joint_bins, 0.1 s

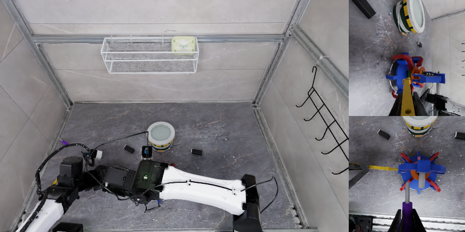R joints 79 103 105 -80 28 76, 150 35 231, 49 7 -87, 1 -100 -8, 12. L joints -6 48 22 -15 42 -42, 229 169 132, 48 -73 -49, 1 -55 84, 10. Camera -120 -51 885, 65 -1 -76, -2 -100 0

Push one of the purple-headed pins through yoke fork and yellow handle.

128 128 117 136 127 127 0 128 128 128 128 128 128 0
